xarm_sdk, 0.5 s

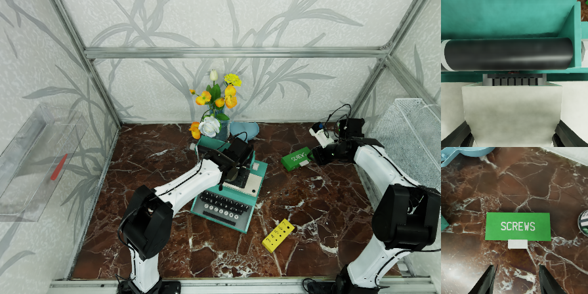R 459 -293 131, 50 26 -82, 46 -89 0, 49. L 367 35 122, 43 -14 -89, -36 -93 -3, 80. Camera -79 74 873, 61 0 -79, 0 -100 0
right.set_servo_cartesian([458.9, -293.2, 131.4, -179.8, -34.6, 27.0])
right.set_gripper_position(432)
left.set_servo_cartesian([367.4, 35.2, 122.0, -178.4, -26.6, -21.7])
left.set_gripper_position(703)

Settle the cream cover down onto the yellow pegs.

right.set_servo_cartesian([459.0, -293.2, 131.5, -179.8, -34.6, 27.0])
right.set_gripper_position(438)
left.set_servo_cartesian([363.7, 34.0, 130.7, -180.5, -26.2, -20.7])
left.set_gripper_position(346)
